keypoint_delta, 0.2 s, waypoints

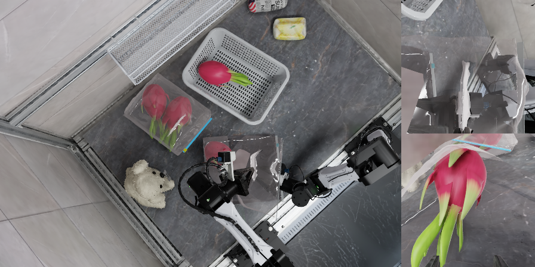R 222 1295 33, -88 27 39, 46 35 82, 46. L 164 1126 36, 72 44 54, 57 -81 -11, 2. Camera 1351, 0 99 14, 100 0 0

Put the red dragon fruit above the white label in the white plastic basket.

R477508481498482509505493511 L500499500498505501503497500
